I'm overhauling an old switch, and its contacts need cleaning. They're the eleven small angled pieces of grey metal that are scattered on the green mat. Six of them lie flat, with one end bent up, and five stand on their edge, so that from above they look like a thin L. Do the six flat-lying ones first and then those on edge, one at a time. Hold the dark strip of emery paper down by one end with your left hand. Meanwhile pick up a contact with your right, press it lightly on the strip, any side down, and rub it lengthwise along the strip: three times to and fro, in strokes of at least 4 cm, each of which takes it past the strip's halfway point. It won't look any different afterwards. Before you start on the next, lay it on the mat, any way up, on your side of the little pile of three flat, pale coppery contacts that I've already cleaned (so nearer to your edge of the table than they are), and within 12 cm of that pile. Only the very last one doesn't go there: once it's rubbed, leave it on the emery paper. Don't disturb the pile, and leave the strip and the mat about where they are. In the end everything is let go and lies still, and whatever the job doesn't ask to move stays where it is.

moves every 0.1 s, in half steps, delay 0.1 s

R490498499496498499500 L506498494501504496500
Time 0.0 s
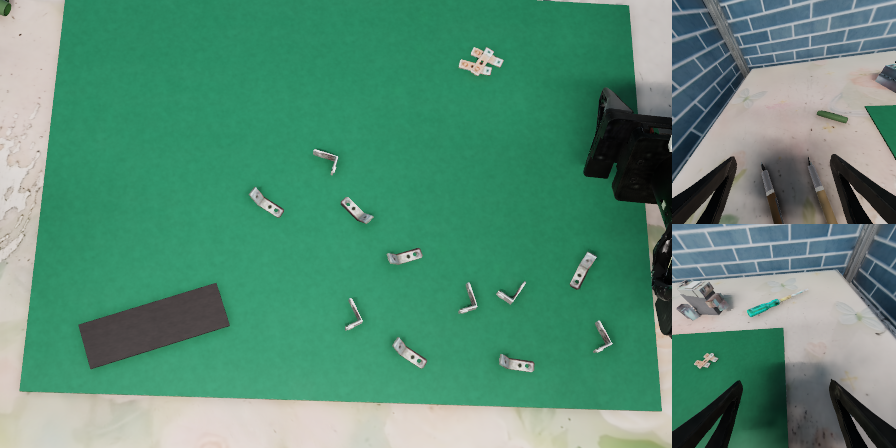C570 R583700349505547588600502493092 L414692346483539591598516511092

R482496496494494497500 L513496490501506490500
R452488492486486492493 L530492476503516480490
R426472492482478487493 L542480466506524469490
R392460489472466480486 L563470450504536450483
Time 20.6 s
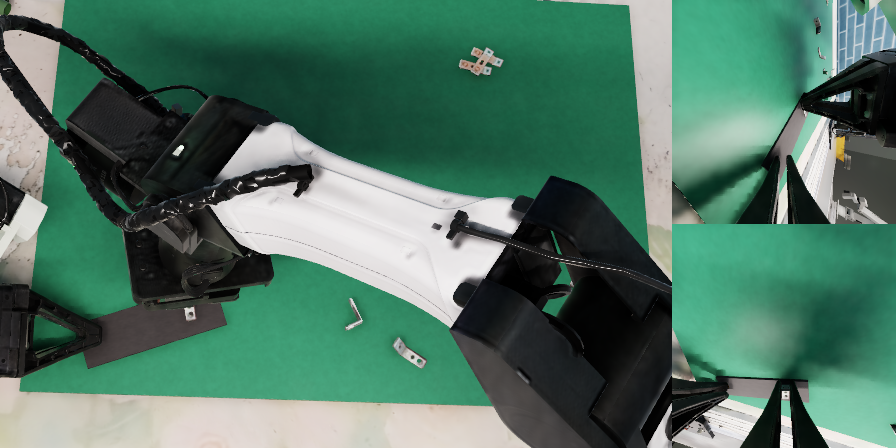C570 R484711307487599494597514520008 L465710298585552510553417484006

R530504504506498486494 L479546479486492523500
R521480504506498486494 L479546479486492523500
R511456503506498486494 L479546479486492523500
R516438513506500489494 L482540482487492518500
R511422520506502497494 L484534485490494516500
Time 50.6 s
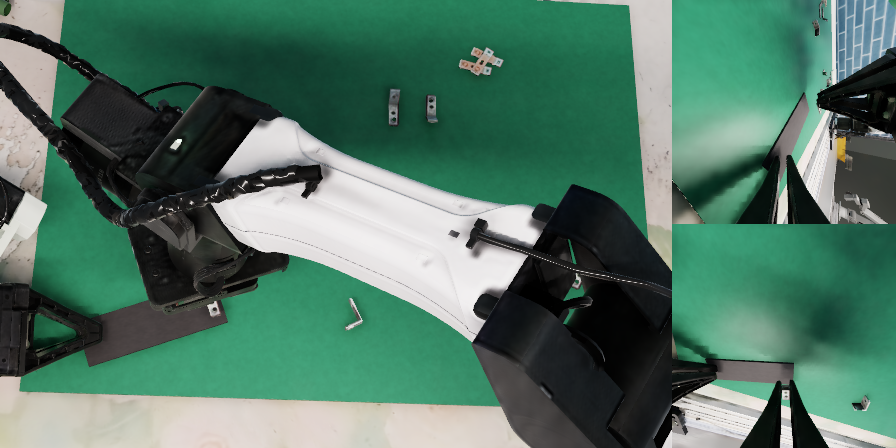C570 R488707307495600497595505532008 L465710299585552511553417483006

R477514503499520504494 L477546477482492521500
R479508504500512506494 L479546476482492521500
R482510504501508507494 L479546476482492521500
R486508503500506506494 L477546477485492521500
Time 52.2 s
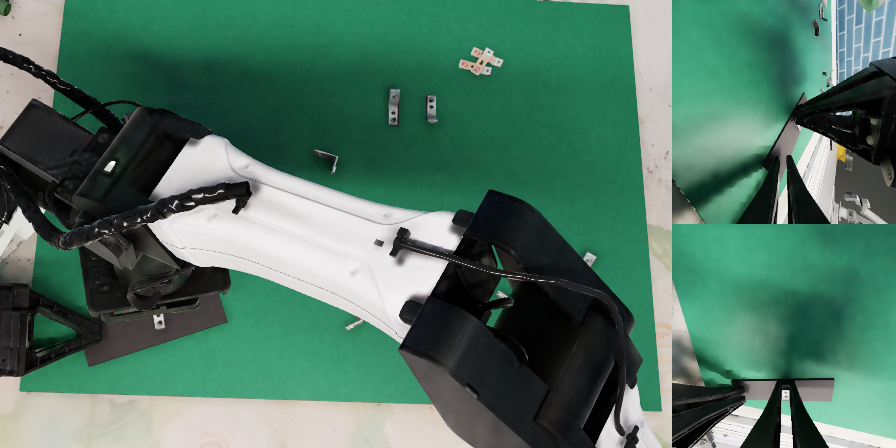C570 R475710305493600498597507522008 L465710299585552511553417483006

R449500475494502509494 L477544477485492521500
R479500487494504506494 L479544476483492520500
R483500492493502507494 L479546476482492521500
R530504510496502501494 L479546476482492521500
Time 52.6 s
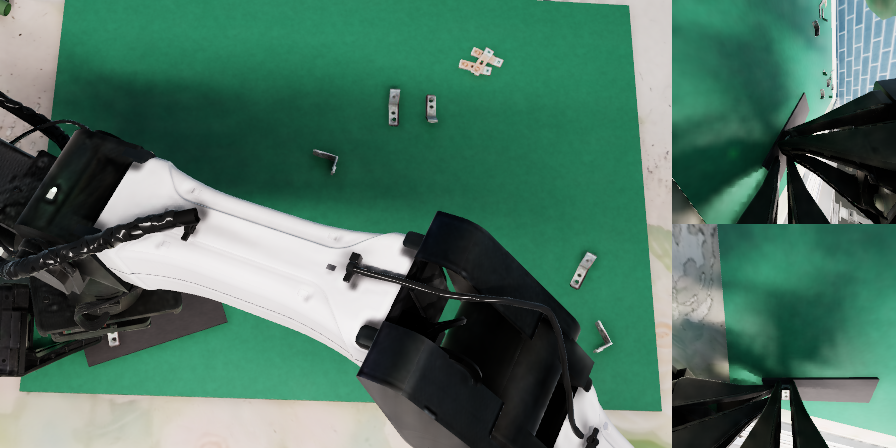C570 R469710302492600498597508522008 L465710299585552511553417483006

R578506527499500496494 L479546476482492521500
R610506536 L479546476482492521500
R635506546499500490494 L479546476482492521500
R616506545500500489494 L479546476482492521500
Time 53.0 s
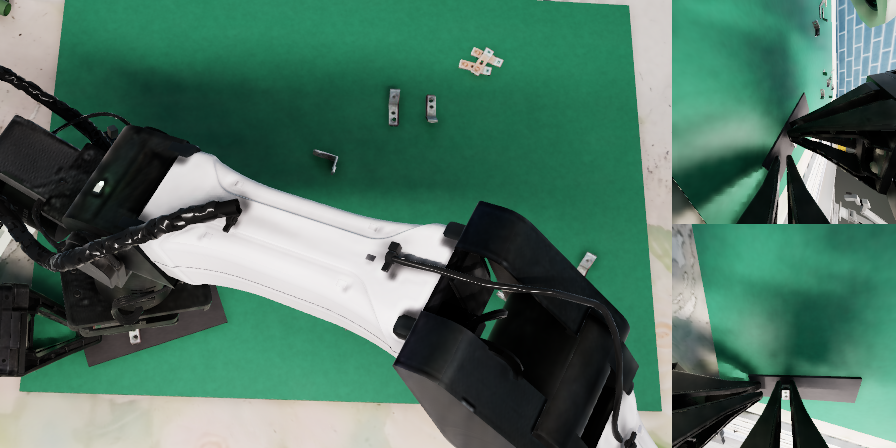C570 R475710304488599496597513521008 L465710299585552511553417483006

R593506536503498489494 L479546476482492521500
R521504510503494489494 L479546476482492521500
R469502486504494487494 L479546476482492521500
R428502473504496487494 L479544476482492521500
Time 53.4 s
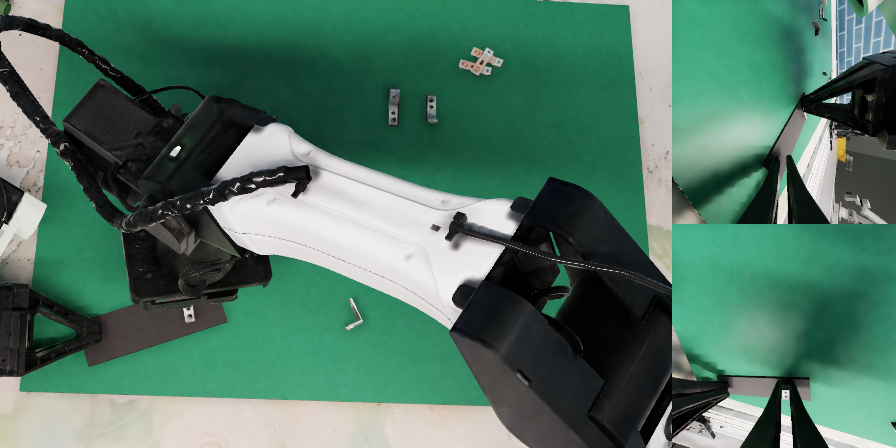C570 R484710307489599495597512519008 L465710299585552511553417483006

R397500459504498493494 L479546476482492521500
R411500462501500499494 L479544476483492520500
R440500472497502503494 L479544479485492521500
R477500489496506501494 L479544476483492520500
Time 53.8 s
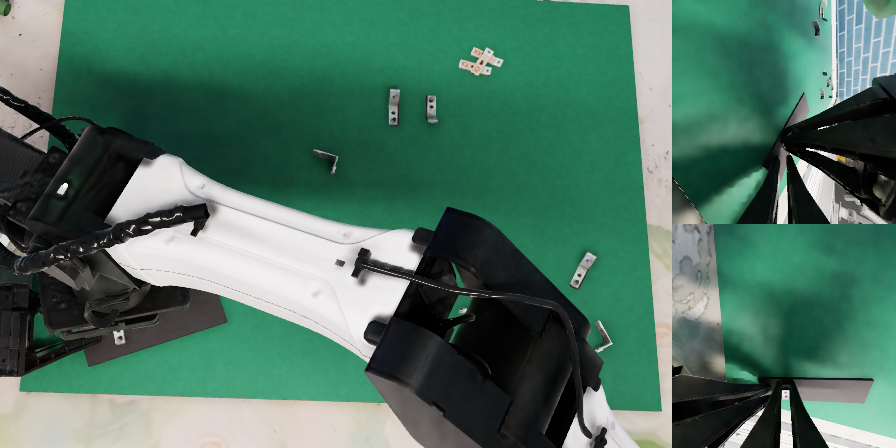C570 R469710302492600497597509523008 L465710299585552511553417483006

R487500496496504501494 L479546476482492521500
R533502513497502500494 L479546476482492521500
R579506531500502497494 L479546476482492521500
R610506539 L479546476482492521500
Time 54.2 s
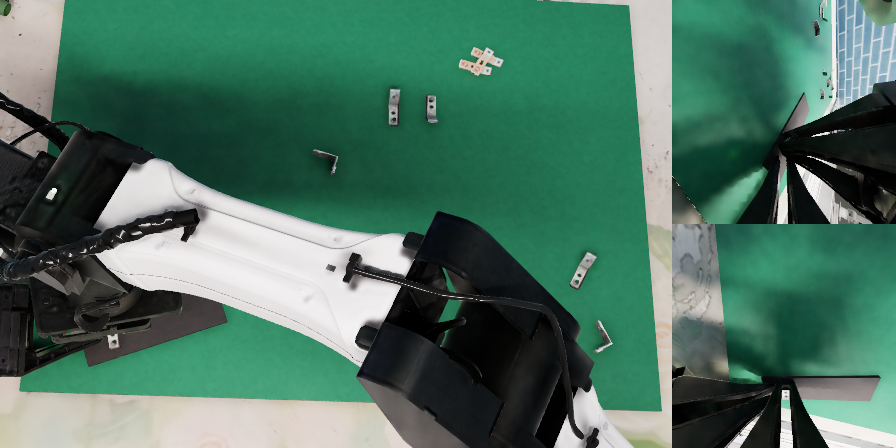C570 R469710302491600497597510521008 L465710299585552511553417483006

R635506549500500492494 L479544476482492521500
R613506548503498489494 L479544476482492521500
R589506538503496489494 L479544476482494521500
R518504510506494489494 L480544477485494521500
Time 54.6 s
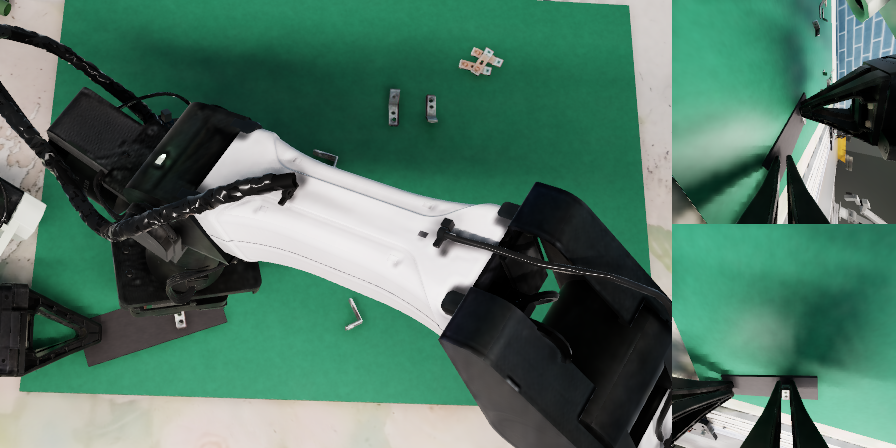C570 R483710307488599495597513519008 L465710299585552511553417483006

R467502487504496487494 L479544479485494521500
R429502475504498487494 L479544479485494521500
R397500462504498493494 L479544479485494521500
R412500464500500500494 L479544479485494521500
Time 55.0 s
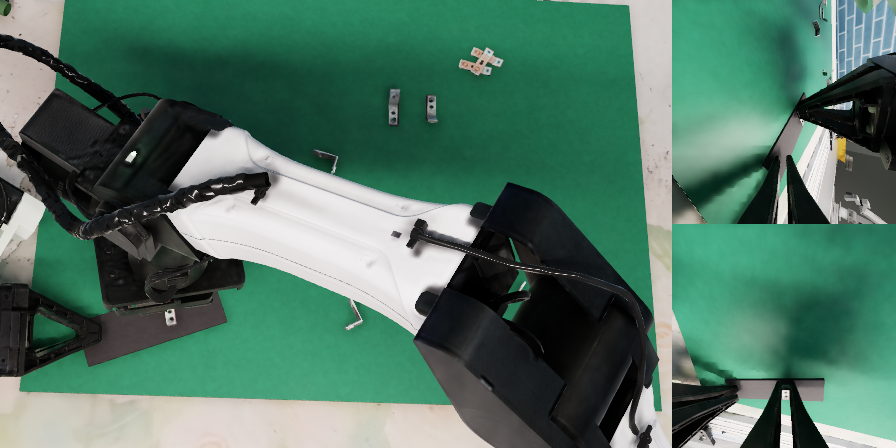C570 R477711306492600496597509521008 L465710299585552511553417483006

R440500472497502503494 L479544479485494521500
R476500487496504501494 L479544479485494521500
R487500496 L480544477485494521500
R534504514499502499494 L479544479485494521500
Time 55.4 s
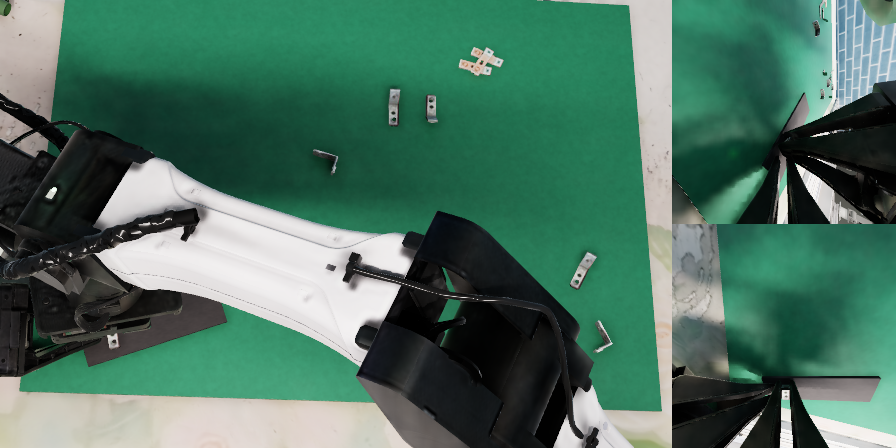C570 R469710302492600497597508522008 L465710299585552511553417483006

R579506531500502497494 L479544479485494521500
R612506541 L479544479485494521500
R635506549500500492494 L480544477485494521500
R615506549503498489494 L480544477485494521500
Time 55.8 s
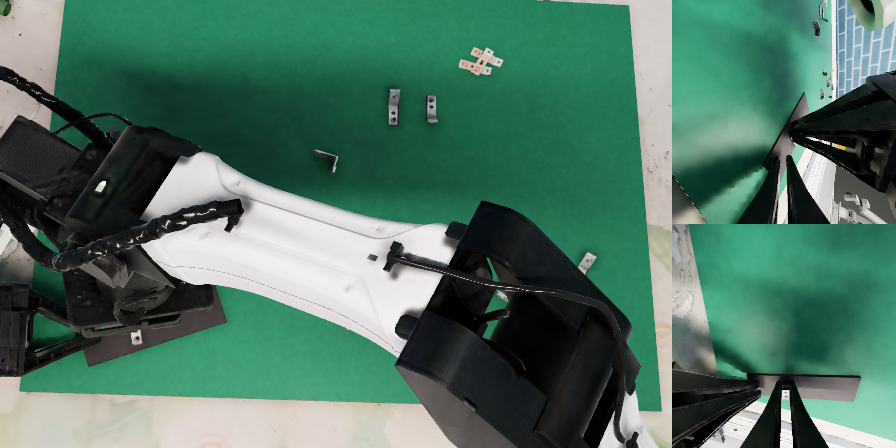C570 R476710303488599495597513520008 L465710299585552511553417483006

R588504536504496487494 L479544479485494521500
R545504520506494489494 L479544479485494521500
R523504508506496489494 L480544477485494521500
R523504508504498487494 L480544477485494521500
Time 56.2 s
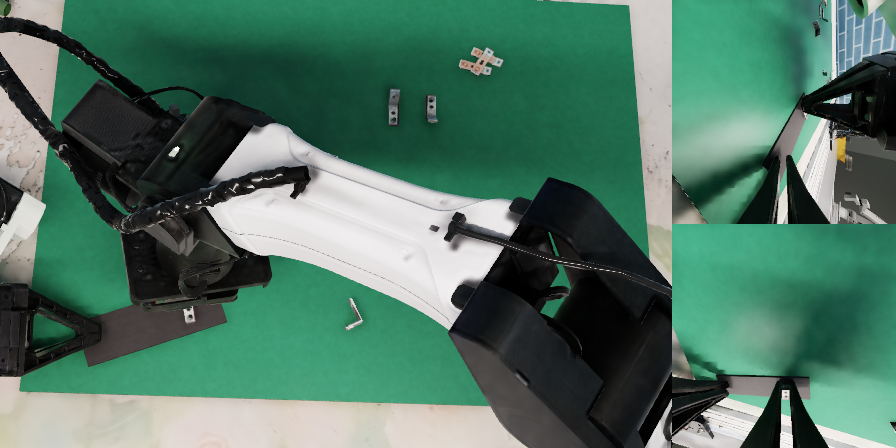C570 R484710307488599495597513520008 L465710299585552511553417483006

R523504508504498487494 L480544477485494521500
R523502511503500489494 L479544479485494521500
R523502511503500489494 L480544477485494521500
R523504511503500489494 L480544477485494521500
R521502510504498490494 L479544479485494521500
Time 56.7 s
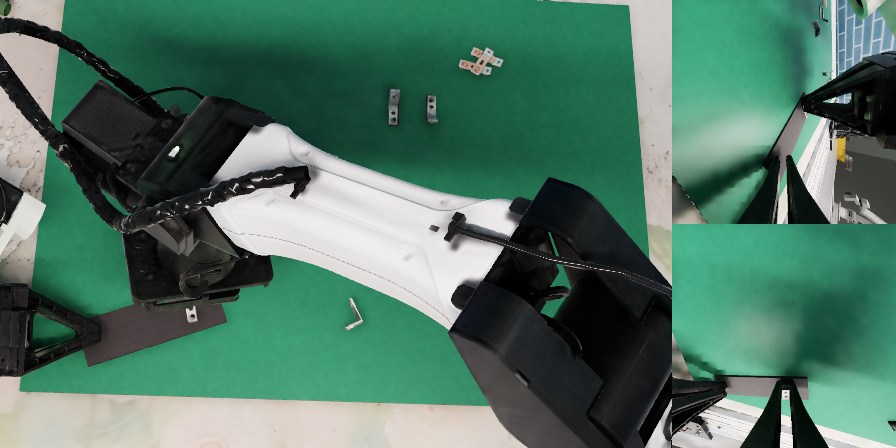C570 R484710307489599495597512520008 L465710299585552511553417483006

R517502508503498492494 L480544477485494521500
R514502506503498492494 L480544477485494521500
R511502506 L480544477485494521500
R506502503 L480544477485494521500
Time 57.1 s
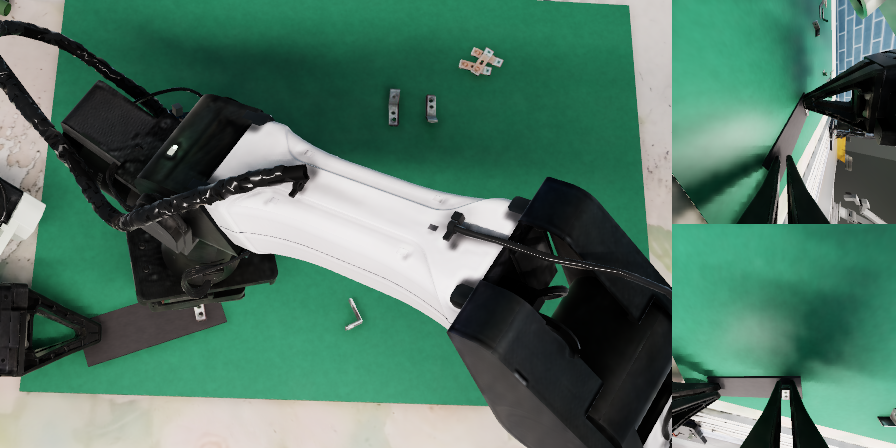C570 R486711308492600496597509521008 L465710299585552511553417483006

R503502503 L480544477485494521500
R503502503 L480544477485494521500
L480544477485494521500
L479544479485494521500
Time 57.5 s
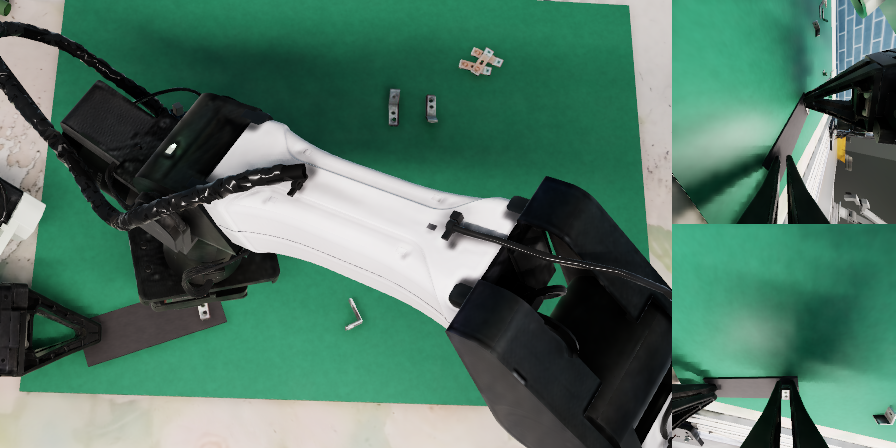C570 R487711308494600497597507522008 L465710299585552511553417483006

L480544477485494521500
R500478500 L480544477485494521500
R500456500 L480544477485494521500
R506438506 L483538480487494518500
R501424513500502508494 L486534483487494516500
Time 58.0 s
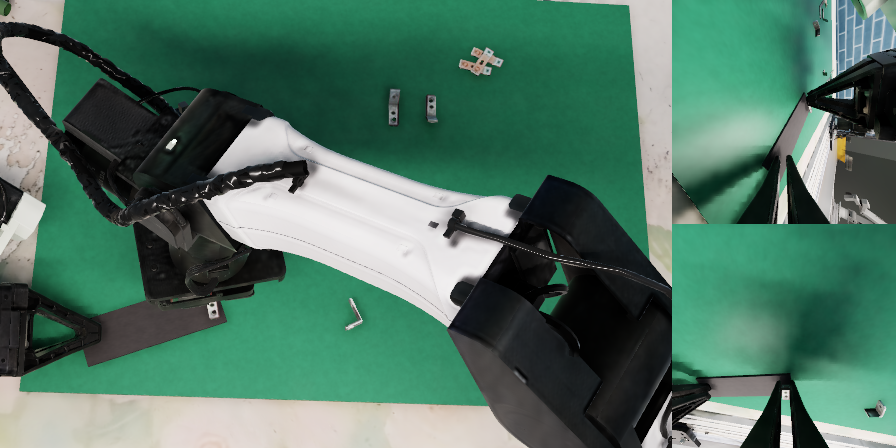C570 R489709308497600496598504521008 L465710299585552511553417483006

R523430528500504508494 L490526487490496513500
R541436541503506508494 L493520490492498509500
R567442563504508510494 L494514492493498507500
R582444579507510510494 L499508493496500504500
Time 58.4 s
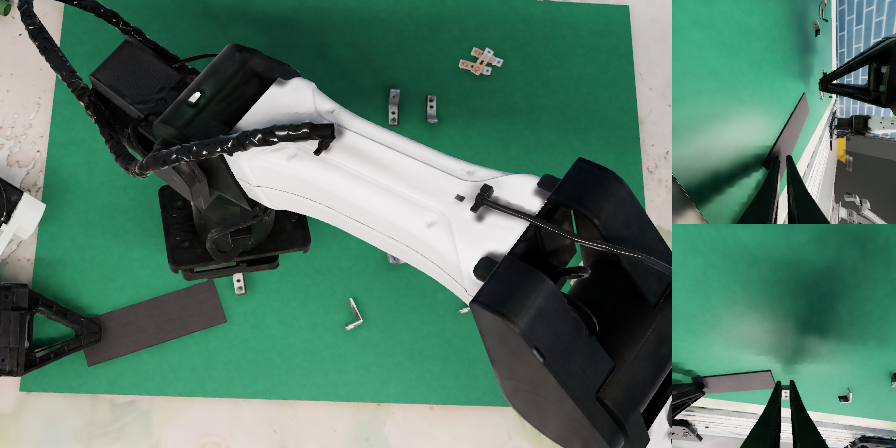C570 R495706314501600494598500518008 L465710299585552511553417483006

R601450589507510510494 L499510493496500504500
R612458591507510507494 L499510493496500504500
R614464593507508507494 L497510494496500504500
R611464593509506506494 L497510494496500504500
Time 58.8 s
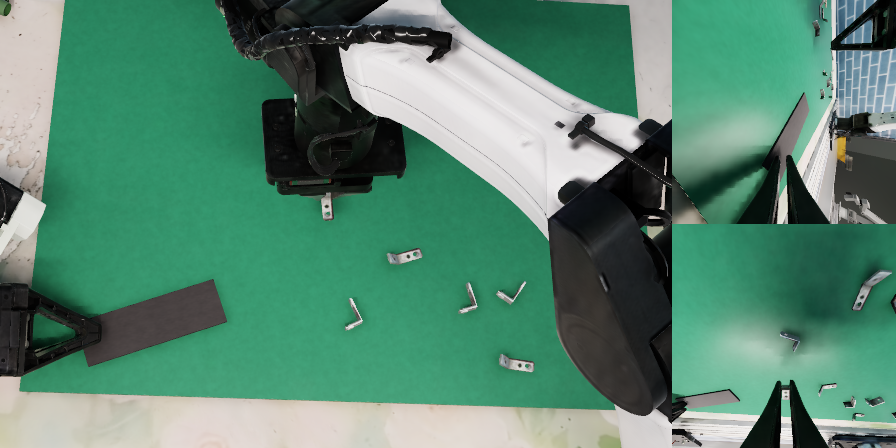C570 R515704330502600495600499507008 L465710299585552511553417483006

R604464591510504507494 L499510493496498504500
R595466594510504507494 L499510493496500504500
R574484585510502507494 L497510494496500504500
R560506570507500504494 L497510494496498504500
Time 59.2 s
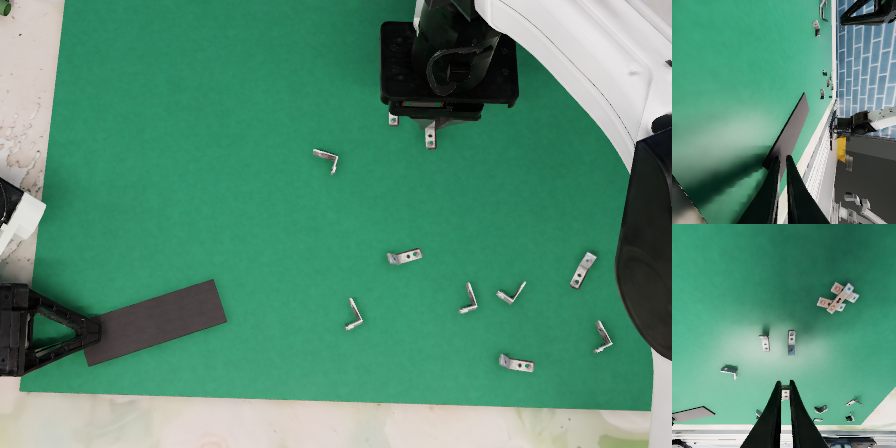C570 R536702345502600497600498498008 L465710299585552511553417483006

R533520544504496504494 L499510493496498504500
R511520534506496506494 L499510493496500504500
R490512527509496508494 L497510494496498504500
R480508526511496511494 L497510494496498504500
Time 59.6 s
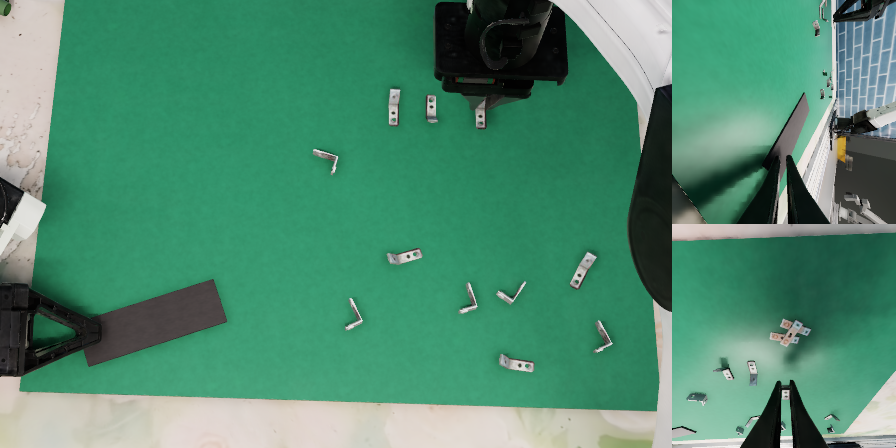C570 R546707350505600494600495497008 L465710299585552511553417483006

R479506521511498511494 L497510494496498504500
R480506517510498510494 L497510494496498504500
R482508513509498508494 L499510493496498504500
R482506510507500510494 L497510494496498504500
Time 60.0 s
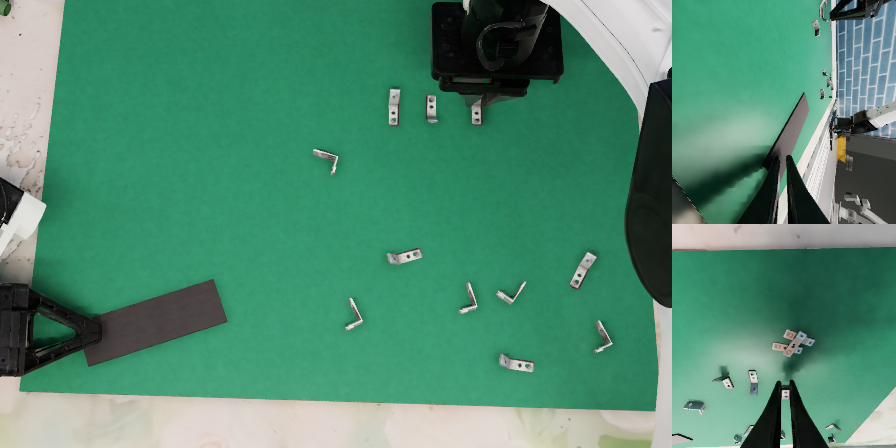C570 R545709352504600496600496498008 L465710299585552511553417483006

R482504510506500508494 L499510493496498504500
R482502510506500508494 L497510494496498504500
R482500510506500508494 L497510494494498503500
R480496511507500510494 L497510494494498503500
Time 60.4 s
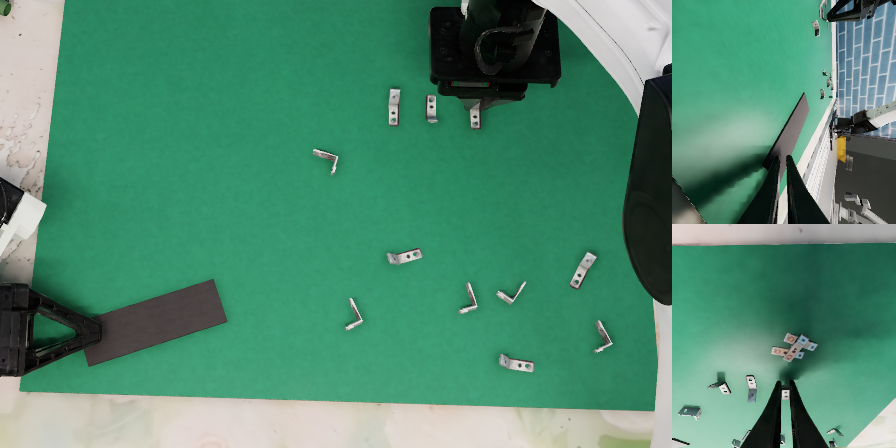C570 R545711352504600496600496498008 L465710299585552511553417483006

R482494510507500510494 L497510494496498504500
R482494510507500510494 L499510493496498504500
R484492507506500508494 L497510494494498503500
R486490506504500507494 L497510494496498504500
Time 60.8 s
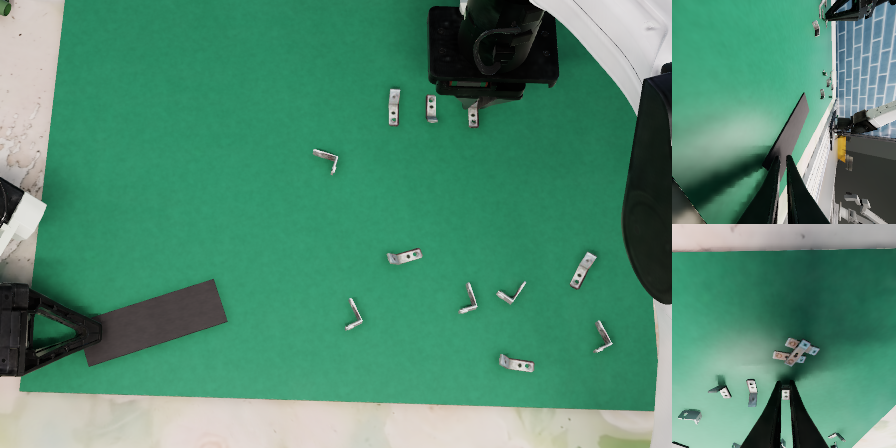C570 R545711353504600497600496498008 L465710299585552511553417483006

R487490504504500504494 L497510494496498504500
R492490503 L497510494494498503500
R496490501 L497510494494498503500
R497490500 L497510494494498503500
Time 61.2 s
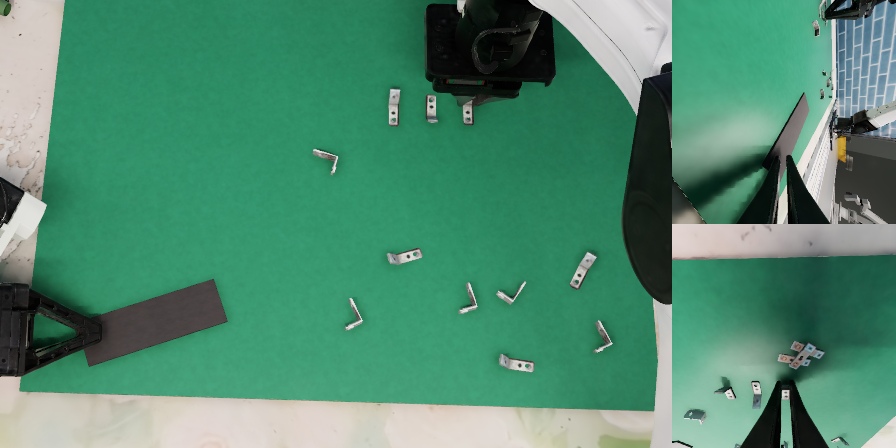C570 R544711353502600498600498498008 L465710299585552511553417483006

R497490500 L497510494496498504500
R500490500 L497510494496498504500
R500490500 L497510494494498503500
R499490501 L497510494494498503500
R499492501 L497510494496498504500
R500496500 L497510494496498504500
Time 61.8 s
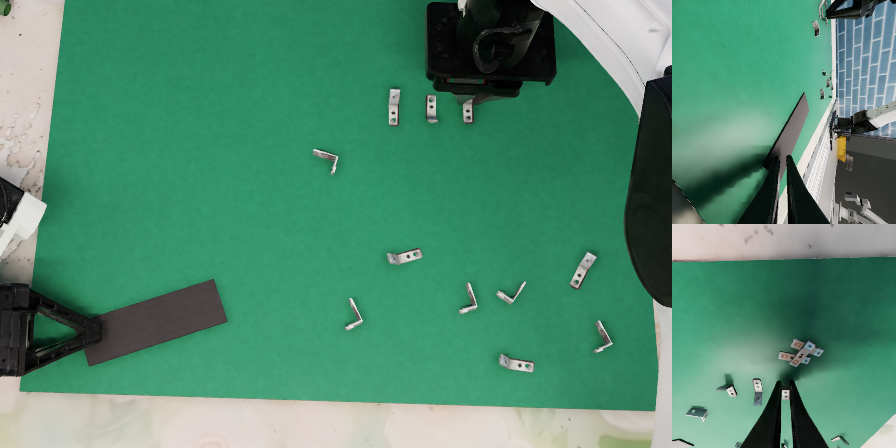C570 R544711353501600499600499498008 L465710299585552511553417483006

L497510494494498503500
L496510493493498504500
R500498500500500500514 L497510494494498506500
R500496500500500500512 L496510493493498504500
R500482500500500500509 L496510493496498504500
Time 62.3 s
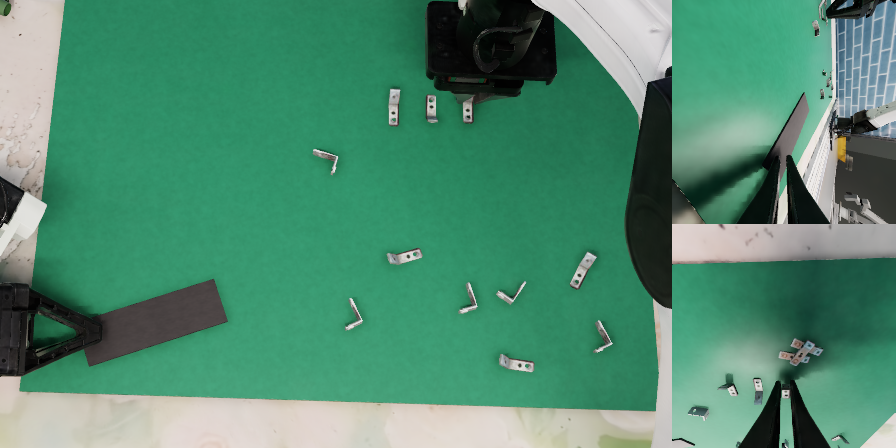C570 R544710353501600499600499498014 L465710299585552511553417483006

R500466500 L497510494496498504500
R497450497500494500500 L497510494494498503500
R494438497501490501500 L496510493494498503500
R491446486501476501500 L496510493493498504500
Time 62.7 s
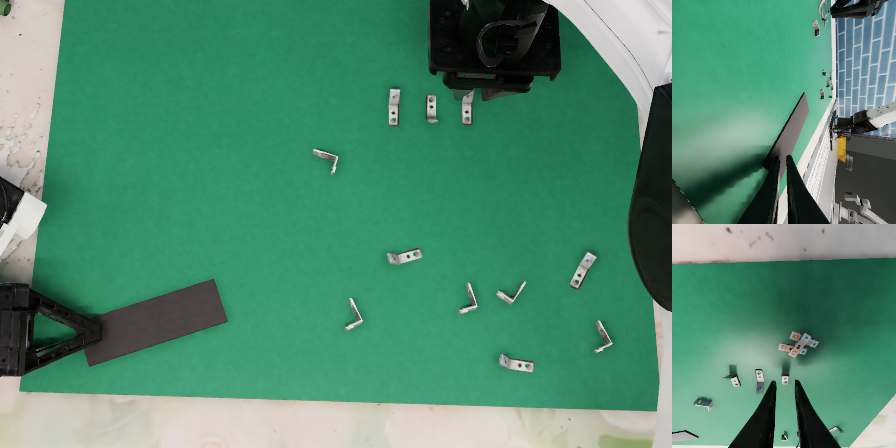C570 R544706353501600499600499498019 L465710299585552511553417483006

R489458475500462500500 L497510494494498503500
R483480460497442500505 L497510494496498504500
R480498449496428499505 L497510494494498506500
R476512434494410497500 L496510493493498504500
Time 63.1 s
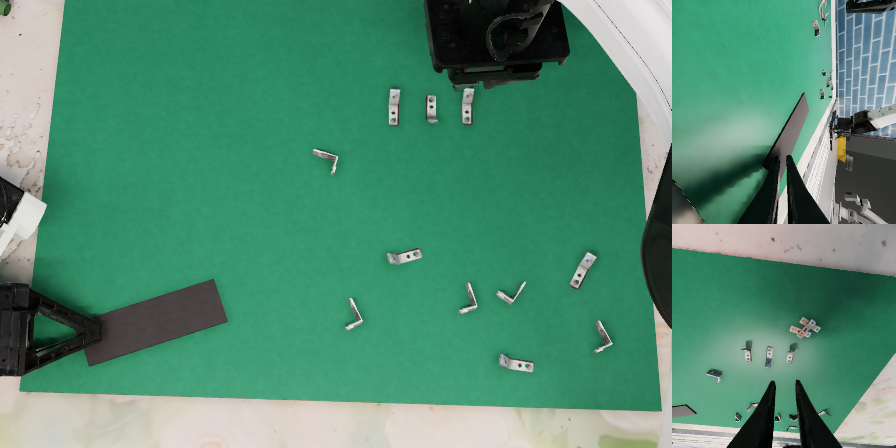C570 R542699350500600501599499515022 L465710299585552511553417483006

R471514432497398497500 L496510493493498504500
R466512435500388500500 L497510494496498504500
R466508441503384503500 L496510493493498504500
R467510442503380503500 L497510494494498506500
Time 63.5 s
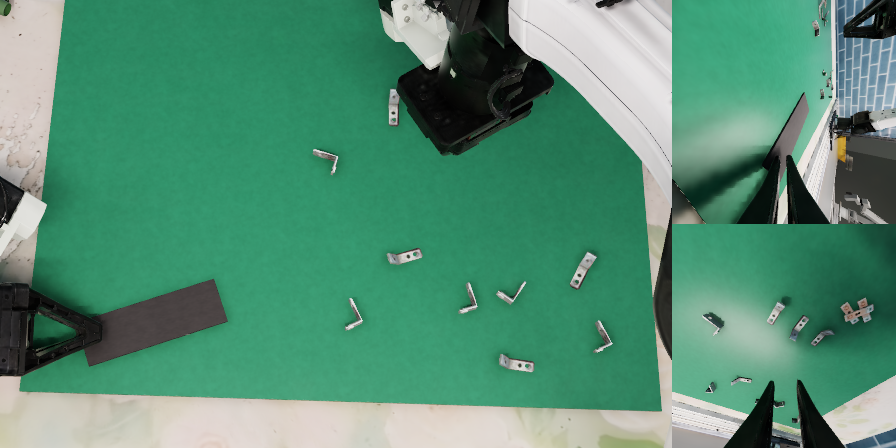C570 R538700337502600498581500559023 L465710299585552511553417483006

R466512441503380503500 L496510493494498506500
R464514439501380501500 L496510493493498504500
R464514439501380501500 L496510493493498504500
R470514445501390501500 L496510493493498504500
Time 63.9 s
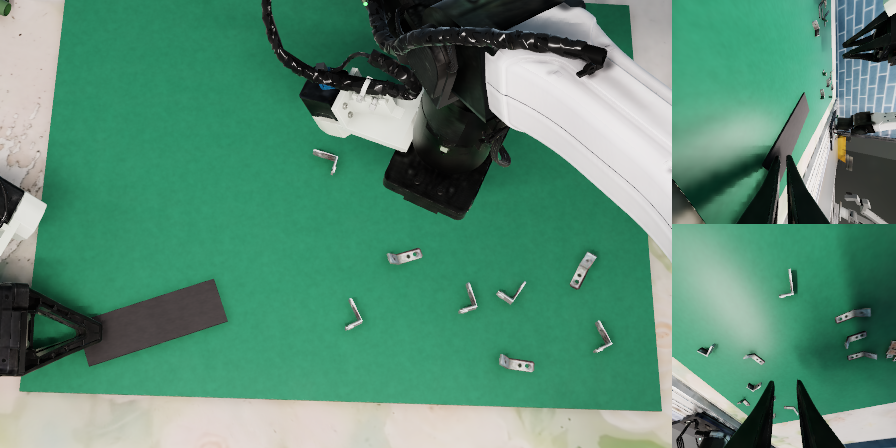C570 R532700326501600499536500593023 L465710299585552511553417483006

R474516452501400501500 L496510493494498503500
R480520463500416500500 L496510493494498506500
R483522469500428500500 L497510494494498506500
R487522479500446500500 L496510493493498504500
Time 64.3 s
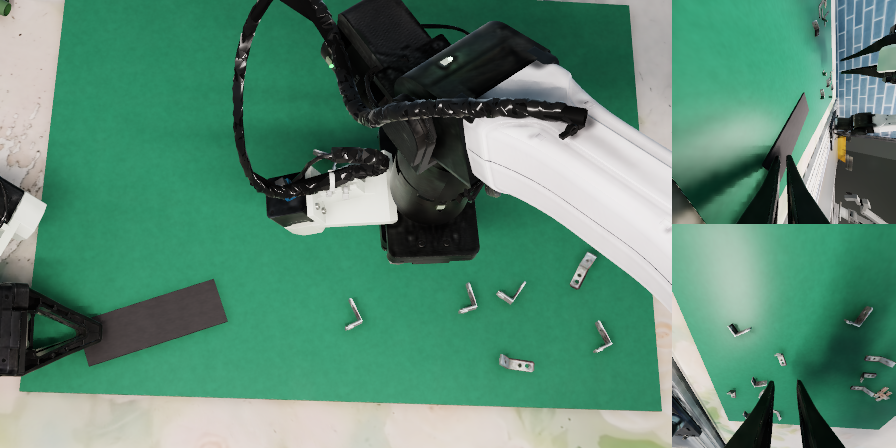C570 R528701317500600500490500600023 L465710299585552512553417483006

R493520484500460500500 L496510493493498504500
R496516493500476500500 L497510492494498503500
R497512497499486499500 L497510494494498503500
R499512499499490499500 L497510492493498504500
